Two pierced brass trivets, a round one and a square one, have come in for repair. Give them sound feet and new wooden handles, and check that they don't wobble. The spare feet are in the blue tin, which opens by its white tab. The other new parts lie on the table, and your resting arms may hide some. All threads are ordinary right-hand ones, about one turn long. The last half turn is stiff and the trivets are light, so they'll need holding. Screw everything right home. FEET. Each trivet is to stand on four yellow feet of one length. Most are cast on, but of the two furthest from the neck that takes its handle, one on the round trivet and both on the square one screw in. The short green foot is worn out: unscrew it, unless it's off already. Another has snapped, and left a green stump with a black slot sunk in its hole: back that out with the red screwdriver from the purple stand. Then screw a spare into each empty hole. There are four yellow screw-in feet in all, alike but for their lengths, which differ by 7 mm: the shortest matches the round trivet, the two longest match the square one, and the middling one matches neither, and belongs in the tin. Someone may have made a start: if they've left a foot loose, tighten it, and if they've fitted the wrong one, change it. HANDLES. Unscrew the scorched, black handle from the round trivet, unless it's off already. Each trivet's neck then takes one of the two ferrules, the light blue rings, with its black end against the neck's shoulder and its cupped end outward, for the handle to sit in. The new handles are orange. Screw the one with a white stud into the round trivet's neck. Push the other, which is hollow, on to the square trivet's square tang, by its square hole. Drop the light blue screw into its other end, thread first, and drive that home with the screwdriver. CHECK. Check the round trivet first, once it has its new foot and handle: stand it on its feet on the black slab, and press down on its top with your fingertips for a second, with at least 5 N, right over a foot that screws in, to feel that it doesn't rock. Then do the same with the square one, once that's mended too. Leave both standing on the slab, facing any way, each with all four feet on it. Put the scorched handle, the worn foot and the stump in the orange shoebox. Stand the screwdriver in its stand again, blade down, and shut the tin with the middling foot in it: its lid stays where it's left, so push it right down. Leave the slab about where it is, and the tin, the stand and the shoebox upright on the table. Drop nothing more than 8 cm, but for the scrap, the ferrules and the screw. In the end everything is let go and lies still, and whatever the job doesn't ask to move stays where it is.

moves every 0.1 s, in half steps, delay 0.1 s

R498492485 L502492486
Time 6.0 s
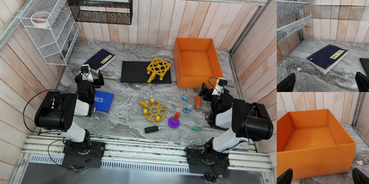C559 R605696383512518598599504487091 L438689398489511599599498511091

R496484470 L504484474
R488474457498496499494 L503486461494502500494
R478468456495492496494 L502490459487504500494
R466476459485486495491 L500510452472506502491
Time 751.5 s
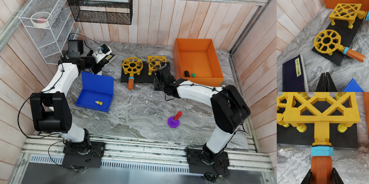C559 R535703391493574567600504506028 L462673404555564554558517421000

R516524509504506487490 L445580503392414527500
R515522506503508488490 L446574501397414530500
R515518505503508488490 L446574492400416535500
R515516505503508490490 L446574486403418538500
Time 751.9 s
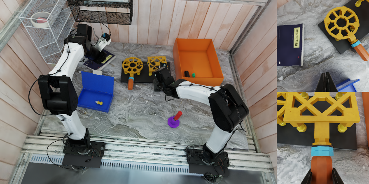C559 R535705392494573568600503507028 L456677412527588539584498446000

R516516503503508490490 L449576475414432537500
R516518503501508490490 L453576461426444532500
R514514502501508490490 L463574448443462523500
R508510500500506494490 L474566446458476515500
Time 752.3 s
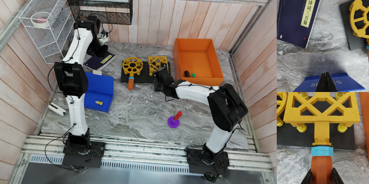C559 R536707392497573568600499505028 L451684415506599516596499472000

R504502499 L486560454471486508500
L492562464478492504500
L495550474482494503500
L499532483489496501500
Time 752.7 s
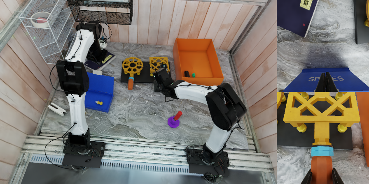C559 R537707392500573569600497503028 L449690410502600506597500476000

L499516489494496500500
L500514487494496500500
L498516485491496502500
L499514483491496502500
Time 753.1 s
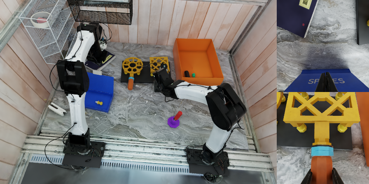C559 R537707392500573569600498503028 L449691411502600507597500477000

L498512485492496500500
L500510487494498500500
L500504492
L501500496
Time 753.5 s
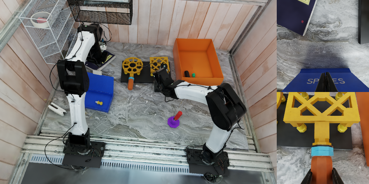C559 R537707392500573569600498503028 L449692410501600505598500478000

hold
hold
hold
R498496501
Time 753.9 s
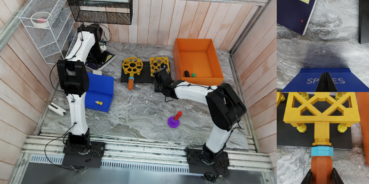C559 R537707392500573568600497503028 L449692410501600504598500478000

R498496501
R498496501
R498496501
R498496501
R497496503
R497502503 L497500489
R496510505 L495498476
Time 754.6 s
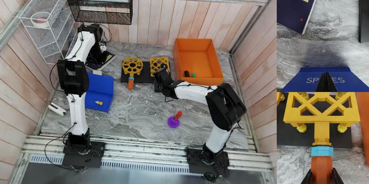C559 R537707392500573568600497503028 L449692409501600504598500478000

R494516507 L492498462
R493522508 L490496462
R493524508 L490496470
R494522507 L490498476
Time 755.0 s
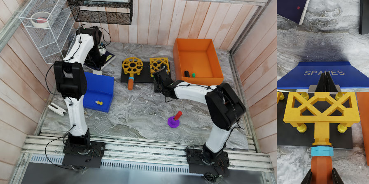C559 R537709392500573568600497503028 L448691402501600503598499478000

R494518505 L490496472
R496518505 L489494466
R497522503 L487492452
R498526501 L485494445
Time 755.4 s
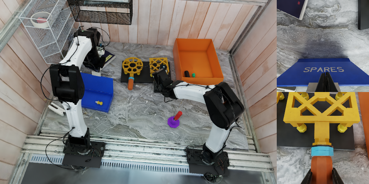C559 R536709393500573569600498503028 L447689398502600506598500478000

R500526500 L481500438
R501524498 L479506436
R501522496 L477514435
R501522496 L477522435
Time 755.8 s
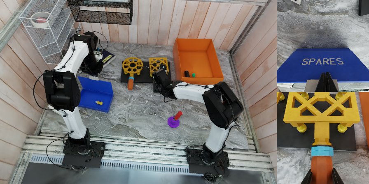C559 R536710393499572569600498503028 L445688387502600505598500478000

R501522496 L478530439
R501520496 L479534444
R501514496 L479540450
R501504498 L482544455
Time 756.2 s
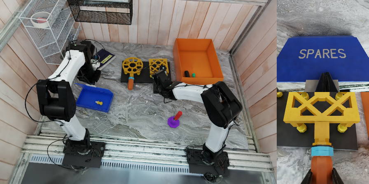C559 R536712393500573569600498503028 L443692376501600504598499479000

R501502498500498500525 L483548458
R501502498500498500525 L483550459
R501502498500500500522 L483550466
R507510490495500496500 L484550470
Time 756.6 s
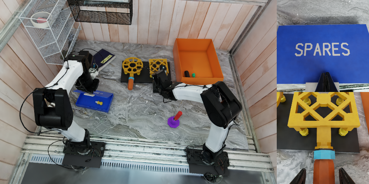C559 R535710394498570571600501503052 L441699367501600503598499479000

R510514486492500493500 L486550475
R510514486492500493500 L488554478
R510514486492500493500 L491554483
R507512490493500496500 L490556485
